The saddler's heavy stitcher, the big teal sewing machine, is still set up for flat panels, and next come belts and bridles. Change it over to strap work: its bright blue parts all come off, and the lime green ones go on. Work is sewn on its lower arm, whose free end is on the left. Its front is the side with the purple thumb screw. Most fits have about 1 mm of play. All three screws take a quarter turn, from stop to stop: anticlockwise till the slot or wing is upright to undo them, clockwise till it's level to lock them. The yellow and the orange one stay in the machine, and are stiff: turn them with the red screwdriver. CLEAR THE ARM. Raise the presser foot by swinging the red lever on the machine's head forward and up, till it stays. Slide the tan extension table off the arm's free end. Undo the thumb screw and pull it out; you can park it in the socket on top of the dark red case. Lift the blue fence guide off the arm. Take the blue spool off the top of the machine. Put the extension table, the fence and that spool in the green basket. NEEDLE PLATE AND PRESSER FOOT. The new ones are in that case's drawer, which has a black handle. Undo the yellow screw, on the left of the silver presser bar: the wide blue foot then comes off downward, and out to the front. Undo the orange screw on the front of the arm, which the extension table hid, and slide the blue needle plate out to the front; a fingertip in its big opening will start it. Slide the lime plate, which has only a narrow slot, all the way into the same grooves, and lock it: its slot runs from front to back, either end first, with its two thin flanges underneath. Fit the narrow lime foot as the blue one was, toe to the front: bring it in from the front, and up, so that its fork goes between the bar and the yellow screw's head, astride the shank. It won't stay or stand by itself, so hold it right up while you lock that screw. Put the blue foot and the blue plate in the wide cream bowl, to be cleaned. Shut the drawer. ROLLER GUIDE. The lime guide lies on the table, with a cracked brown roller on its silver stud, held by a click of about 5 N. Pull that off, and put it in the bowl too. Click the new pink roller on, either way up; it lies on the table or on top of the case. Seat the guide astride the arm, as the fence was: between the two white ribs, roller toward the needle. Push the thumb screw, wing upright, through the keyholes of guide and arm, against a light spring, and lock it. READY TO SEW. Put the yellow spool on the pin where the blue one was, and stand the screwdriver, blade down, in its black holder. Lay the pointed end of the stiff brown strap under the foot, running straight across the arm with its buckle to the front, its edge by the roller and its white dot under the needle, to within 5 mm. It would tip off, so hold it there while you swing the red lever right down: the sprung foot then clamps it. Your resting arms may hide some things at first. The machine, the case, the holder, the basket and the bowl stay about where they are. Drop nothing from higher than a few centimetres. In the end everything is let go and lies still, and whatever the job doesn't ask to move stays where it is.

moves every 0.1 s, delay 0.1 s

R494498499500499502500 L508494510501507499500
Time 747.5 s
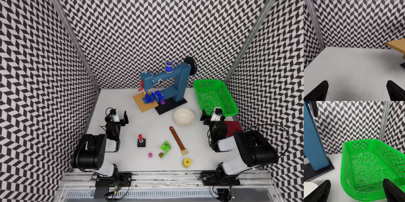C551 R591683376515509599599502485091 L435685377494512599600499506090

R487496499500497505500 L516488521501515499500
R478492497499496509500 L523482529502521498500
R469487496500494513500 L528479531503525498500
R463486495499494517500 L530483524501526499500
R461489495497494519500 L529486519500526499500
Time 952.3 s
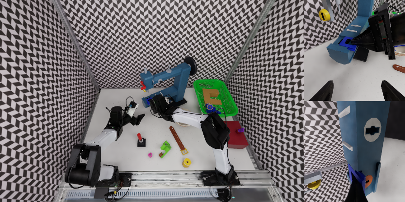C551 R490681396459547578520588457000 L474679374563535569573501432074

R503506487497499498500
R503506488497499498500
R503506489497499498500
R502506492497499498500
R501505495498499498500
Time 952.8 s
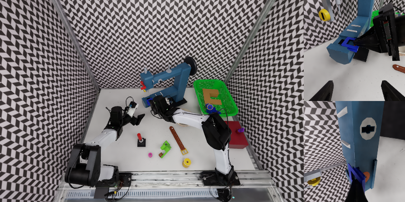C551 R491681394459548578520588457000 L474679374563535569573501432074

R500505497
R500505498
R500505498
R500505498
R500505498
R500505498
R500505498
R500504499
R500504499
R500504499
R500504499
R500504499
R500503499
R500503499
R500503500
R500502500
R500502500
R500495500
R501488500
R501483498501500501540
R502479497503500502540
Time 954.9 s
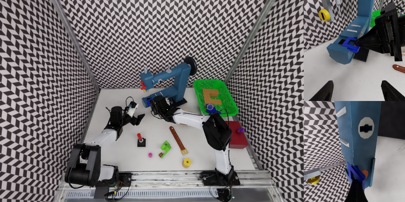C551 R491679393459548578520588457014 L474679374563535569573501432074

R505485493509500504530
R507499489514500506506
R507499489519501509500
R506495492522501512500
R500461503531503521500
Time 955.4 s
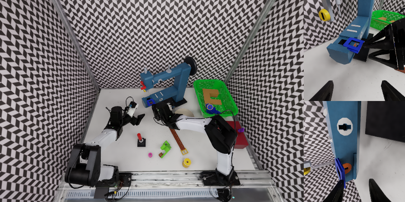C551 R496692383458548577527587459044 L474679374563535569573501432074

R497441509537503527500
R497439509538504527500
R499445508535504526500
R500447509529504522500
R500448510523504520500
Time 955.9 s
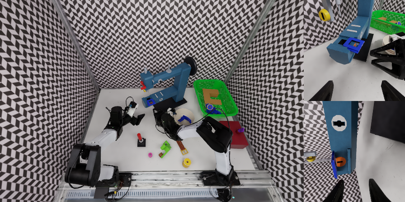C551 R496692381452522585515597483044 L474679374563535569573501432074

R500450511519504518500
R500458510516504516500
R501468508513503513500
R502473508512503512500
R502472507512503512500
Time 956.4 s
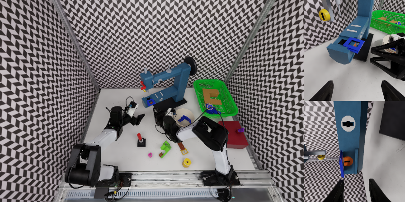C551 R496689381452513586509599490044 L474679374563535569573501432074

R501469508511503512500
R501466508511503512500
R501464508511503512500
R501464508511503512500
R501465508510503511500
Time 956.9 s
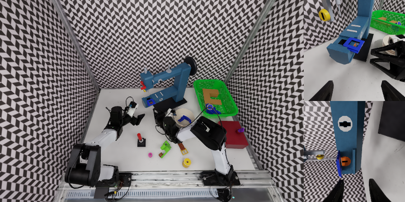C551 R496690382452511587508599491044 L474679374563535569573501432074

R501468507510503510500
R500471507509502509500
R500475506507501508500
R500481504505501506500
R500487501503500504500
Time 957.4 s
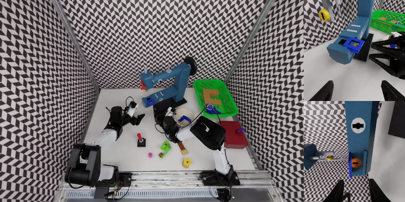C551 R496684383453503588502600497044 L474679374563535569573501432074

R500493500502500502500
R500496500
hold
hold
hold
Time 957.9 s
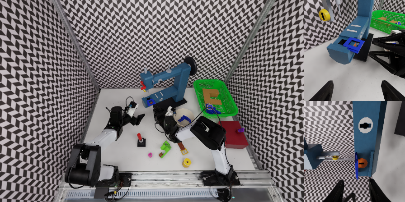C551 R496681383453499588499600500044 L474679374563535569573501432074

R499500504
R498500506
R497501508
R497505509
R497510510498500498500
R497513509497500497500
R498513506497499497500
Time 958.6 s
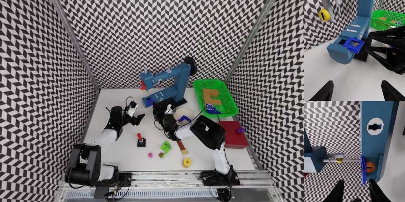C551 R495679387454496589496600503044 L474679374563535569573501432074

R499513503497499497500
R499512501497499497500
R498512501497499497500
R498512501497499497500
R498511500497499498500
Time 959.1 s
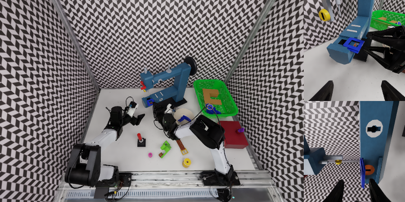C551 R495679387455497589497600502044 L474679374563535569573501432074

R498510500498499498500
R499507500
R499503500
hold
hold
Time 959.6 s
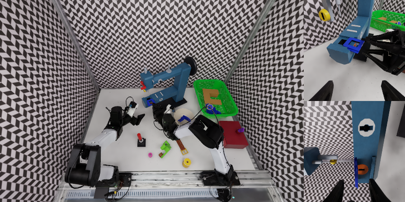C551 R494682387454500589499600500044 L474679374563535569573501432074

hold
R499498504
R498498507
R497499509
R497501508
R496503507
R496503507
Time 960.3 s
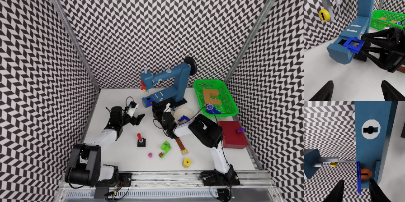C551 R493681391454499589498600501044 L474679374563535569573501432074

R496503506
R498503504
R499502501
hold
hold
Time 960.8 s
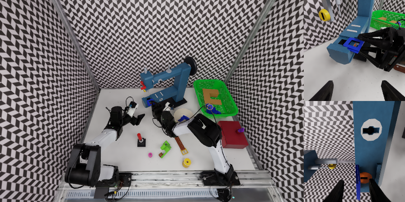C551 R492681392454499589499600500044 L474679374563535569573501432074

hold
R500501500500499500460
R500501500500499500460
R500500500500500500477
R500499500500500501495
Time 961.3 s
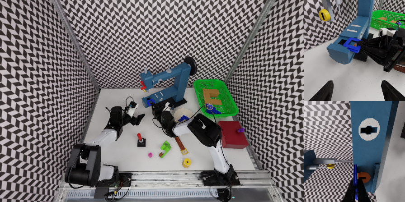C551 R492682392453500588499600500006 L474679374563535569573501432074

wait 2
R501499496
R502499492
R503499492
R506499490
R507499488
R506499489
R507499487
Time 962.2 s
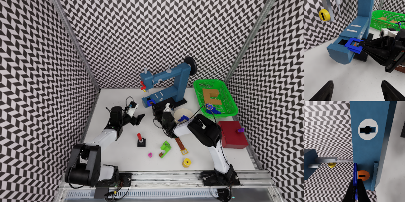C551 R493682391453498588498600501006 L474679374563535569573501432074

R508499486
R508499484
R508499485
R506499487
R506498487
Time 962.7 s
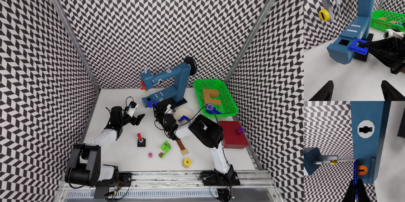C551 R495682387453498588498600501006 L474679374563535569573501432074

R507499487
R507498487
R505496490
R503489493
R502485494
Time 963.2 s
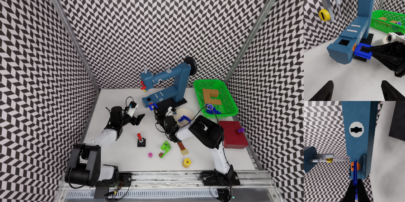C551 R497686385453502588501600498006 L474679374563535569573501432074

R502485494
R502485494
R502487496
R501492498
hold
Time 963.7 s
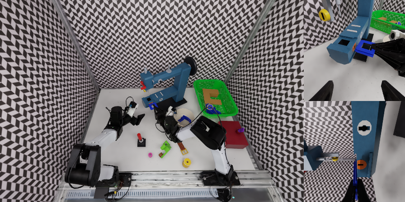C551 R497681384453499588498600500006 L474679374563535569573501432074

R501503499
R500503499
hold
hold
hold
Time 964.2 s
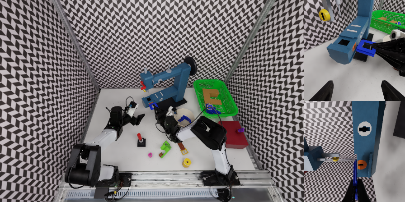C551 R497682383454500589499600500006 L474679374563535569573501432074

R504500501498499498496
R508500502496499497496
R514501501492498494496
R518500501490497492496
R526503502485496488496
R530508502482494485496
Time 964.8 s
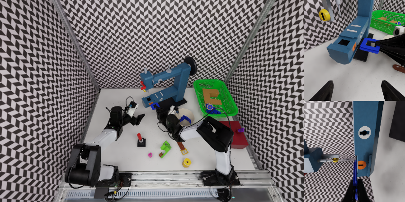C551 R502679383453509588505600492006 L474679374563535569573501432074

R531513500478493483496
R530519498476492482496
R528524496474492480496
R526522496474491480496
R526518495475490481496
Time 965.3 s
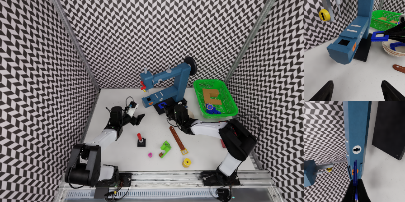C551 R515680384453539579523592468006 L474679374563535569573501432074

R528517493476490481496
R531518491476490481496
R533518489476490481496
R536513488476490482496
R538509487476490482496
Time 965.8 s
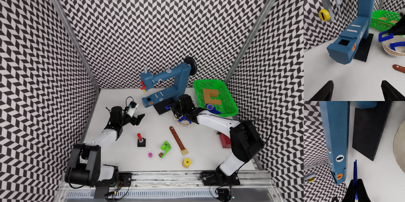C551 R527683384458567562543574449006 L474679374563535569573501432074

R538509486475490482496
R537513485474490482496
R534526485472490482496
R532536484470491481496
R526542485472491483496
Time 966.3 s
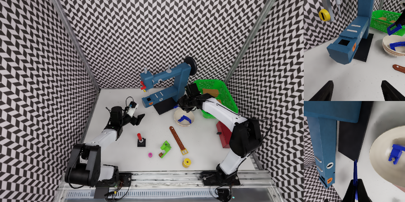C551 R540682385469586541558551437006 L474679374563535569573501432074

R521542487476492486496
R516537488481493489496
R512531491487495492496
R508524494491497495496
R506520497494498497496
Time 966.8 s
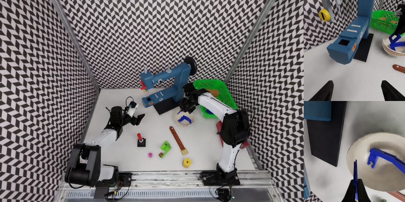C551 R545692382478595523568532433006 L474679374563535569573501432074

R506520498495499497496
R506523498495499497496
R506525498494499497496
R506526498494499497496
R506524498495499498496
